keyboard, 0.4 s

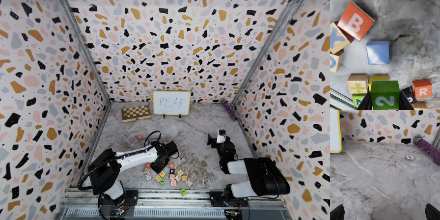R 365 784 459, 3 25 97, 100 -8 -1, 94. L -15 822 256, 2 100 1, 66 -2 75, 28. Camera 883, 1 75 66, 100 -2 0

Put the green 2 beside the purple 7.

L> d25 r2 w38 e27 x11
